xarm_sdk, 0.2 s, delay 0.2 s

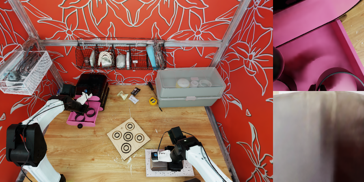R 139 -221 67, -2 24 -97, 100 2 -2, 65. L 425 262 123, 40 -24 -88, -49 -87 2, 4. Camera -74 -65 877, 66 2 -75, 2 -100 -1
right.set_servo_cartesian([139.3, -220.9, 67.1, -178.8, -13.8, 90.7])
right.set_gripper_position(595)
left.set_servo_cartesian([424.8, 262.1, 122.9, 178.7, -27.8, -28.5])
left.set_gripper_position(36)

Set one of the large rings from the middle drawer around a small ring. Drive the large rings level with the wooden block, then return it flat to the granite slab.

right.set_servo_cartesian([150.6, -219.1, 122.0, -179.9, -14.6, 89.1])
right.set_gripper_position(218)
left.set_servo_cartesian([403.7, 211.6, 167.5, 179.1, -28.3, -31.8])
left.set_gripper_position(0)
